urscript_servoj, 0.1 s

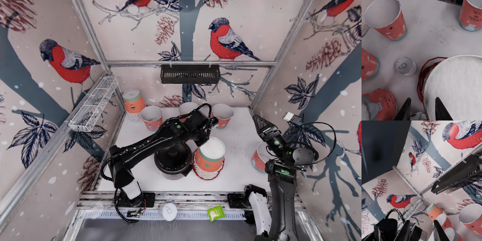R joints -21 32 38 25 -49 72, 220 -253 439, 78 51 35, 59 -44 -68, 27. L joints -57 94 96 -51 -1 7, 246 -65 266, 39 -53 -75, -87 -49 -11, 27. Camera -152 55 849, 66 1 -75, 1 -100 0
servoj([-0.3689, 0.5517, 0.6715, 0.4362, -0.8636, 1.2608]) # right
rq_move(180) # right
servoj([-0.9912, 1.6426, 1.6775, -0.8886, -0.0157, 0.1246]) # left
rq_move(179) # left

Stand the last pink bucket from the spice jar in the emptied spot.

servoj([-0.9906, 1.6200, 1.6951, -0.8227, -0.0172, 0.1258]) # left
rq_move(178) # left
